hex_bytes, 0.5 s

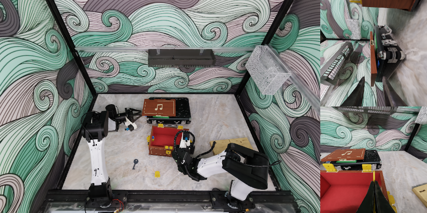R 129 745 424, 12 14 98, 99 -2 -12, 3. L -138 794 621, 96 4 29, -3 100 -4, 38. Camera 871, 0 76 65, 100 0 0

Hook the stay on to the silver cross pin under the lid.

81A7FC7E380B898807FFF8008008007FE7F8803956
